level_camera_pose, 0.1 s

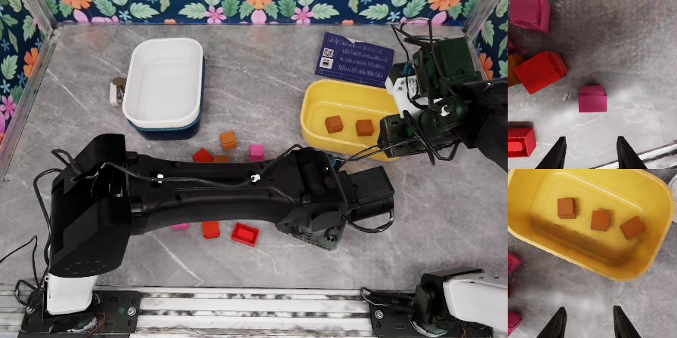R 250 558 365, -8 91 40, 98 0 18, 44. L 93 628 227, 8 97 21, 92 0 -39, 49. Camera 701, -1 88 48, 100 1 0
R562640341492591540598500518044 L523657307508597521592500461049

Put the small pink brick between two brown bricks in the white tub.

R562640341492591540598500518043 L526662311510597522593499464050
